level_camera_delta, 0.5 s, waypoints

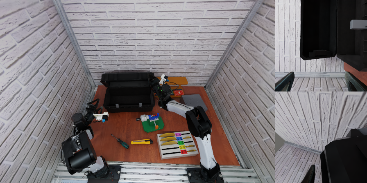R 75 589 660, -48 -27 84, -1 95 30, 24. L -280 680 473, 40 1 92, 1 100 -1, 88. Camera 894, -1 76 65, 100 2 0

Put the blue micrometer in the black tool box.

R500505504502500500488 L500500500500500500501
